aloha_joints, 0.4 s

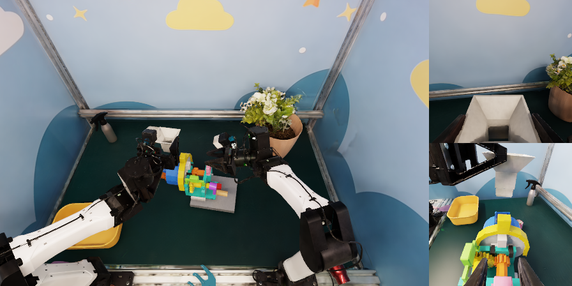R joints 17 88 62 -3 -60 -27, 338 -50 255, 16 96 -25, 99 -16 2, 37. L joints -45 71 51 20 -35 -2, 351 91 343, 98 -18 0, -18 -98 3, 73. Camera -117 -63 898, 63 0 -77, 0 -100 0
[-0.785, 1.243, 0.892, 0.353, -0.610, -0.042, 0.74, 0.304, 1.541, 1.091, -0.060, -1.055, -0.478, 0.38]

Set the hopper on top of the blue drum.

[-0.815, 1.267, 0.809, 0.501, -0.662, -0.021, 0.33, 0.304, 1.541, 1.091, -0.060, -1.055, -0.478, 0.38]
